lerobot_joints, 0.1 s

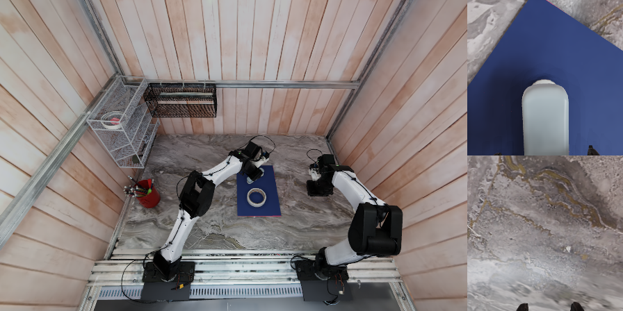R joints -5 89 62 -53 -1 -4, 302 -328 84, 17 0 -99, 0 -100 0, 30. L joints -38 136 116 -41 9 14, 437 -72 57, 28 -41 -87, -82 -58 1, 54. Camera -115 51 892, 63 -1 -78, -1 -100 0
{"right_j1.pos": -4.9, "right_j2.pos": 89.0, "right_j3.pos": 62.2, "right_j4.pos": -53.2, "right_j5.pos": -0.9, "right_j6.pos": -4.5, "right_grip.pos": 31, "left_j1.pos": -37.8, "left_j2.pos": 136.1, "left_j3.pos": 115.6, "left_j4.pos": -41.0, "left_j5.pos": 9.0, "left_j6.pos": 14.2, "left_grip.pos": 58}

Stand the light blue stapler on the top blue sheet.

{"right_j1.pos": -4.9, "right_j2.pos": 89.0, "right_j3.pos": 62.2, "right_j4.pos": -53.2, "right_j5.pos": -0.9, "right_j6.pos": -4.5, "right_grip.pos": 33, "left_j1.pos": -35.7, "left_j2.pos": 117.7, "left_j3.pos": 98.6, "left_j4.pos": -41.8, "left_j5.pos": 10.2, "left_j6.pos": 16.6, "left_grip.pos": 58}
